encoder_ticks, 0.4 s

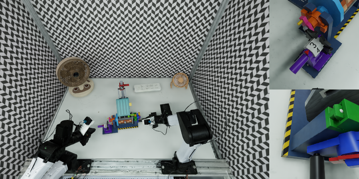R joints 10 98 33 10 -54 -86, 280 -116 44, 17 85 -50, 86 12 49, 14. L joints -19 22 23 -43 17 16, 167 196 146, 57 -52 -64, -67 -74 0, 0. Camera -114 -60 871, 64 1 -77, 1 -100 -1
2162,3165,2418,2158,1437,1071,14,1835,2301,2315,1556,2245,2234,0

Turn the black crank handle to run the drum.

2160,3231,2514,2141,1438,1076,0,1835,2301,2315,1556,2245,2234,0
